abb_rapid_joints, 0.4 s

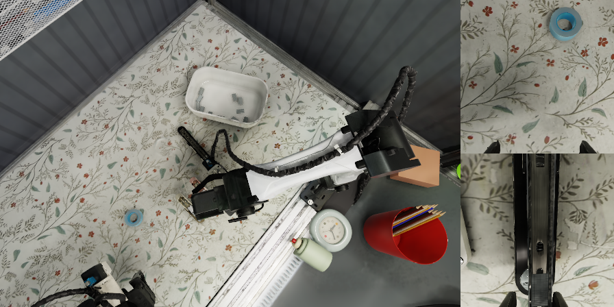R joints 55 97 62 -55 11 62, 187 -86 50, 15 -11 -98, -13 -99 9, 23. L joints -13 53 39 -46 2 2, 228 244 122, 49 -15 -86, -28 -96 0, 59. Camera 139 -8 760, 18 -21 -96, -76 -65 0
T_ROB_R: MoveAbsJ [55.3,96.7,61.7,-54.7,11.4,62.1], vmax, fine, tool0;
T_ROB_R: g_MoveTo 22.7;
T_ROB_L: MoveAbsJ [-13.4,52.5,39.5,-46.1,1.9,2.2], vmax, fine, tool0;
T_ROB_L: g_MoveTo 59.3;

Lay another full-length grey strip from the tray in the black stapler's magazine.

T_ROB_R: MoveAbsJ [55.2,96.5,61.5,-54.7,11.8,62.0], vmax, fine, tool0;
T_ROB_R: g_MoveTo 24.2;
T_ROB_L: MoveAbsJ [-34.6,53.0,36.5,-41.0,-12.8,-19.7], vmax, fine, tool0;
T_ROB_L: g_MoveTo 60.4;
